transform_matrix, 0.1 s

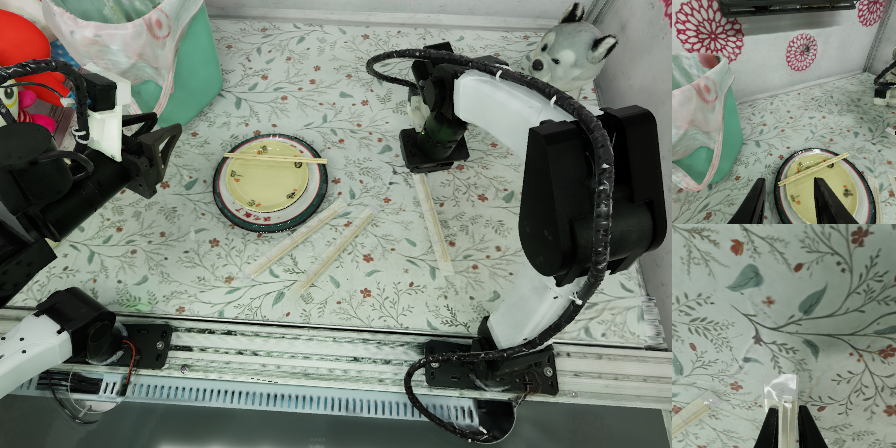R 329 -197 65, 12 7 -99, 23 -97 -4, 12. L 248 184 255, 88 -39 -25, -41 -91 -3, 35. Camera -98 -76 717, 43 3 -90, 6 -100 -1
right matrix: 0.967 0.226 0.122 0.329 0.218 -0.973 0.071 -0.197 0.135 -0.042 -0.990 0.065; gripper: 0.012
left matrix: 0.219 -0.412 0.884 0.248 -0.132 -0.911 -0.392 0.184 0.967 -0.031 -0.254 0.255; gripper: 0.035

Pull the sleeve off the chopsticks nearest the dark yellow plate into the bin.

right matrix: 0.991 -0.134 0.022 0.336 -0.135 -0.989 0.064 -0.210 0.014 -0.066 -0.998 0.083; gripper: 0.000
left matrix: 0.144 -0.408 0.902 0.241 -0.113 -0.912 -0.395 0.140 0.983 -0.045 -0.177 0.236; gripper: 0.036
